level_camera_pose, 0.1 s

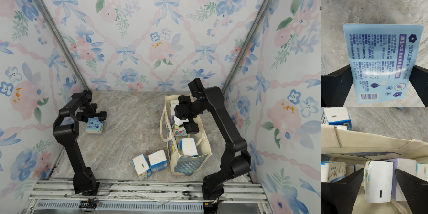R 104 584 399, -44 89 14, -16 -23 96, 60. L -440 814 529, -1 100 -2, 100 1 3, 80. Camera 867, 1 77 63, 100 -1 0
R526646350456589514484477596060 L390704382499600498600501503080

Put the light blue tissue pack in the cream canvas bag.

R525641349456587523474464589086 L391699382500600499600500504039
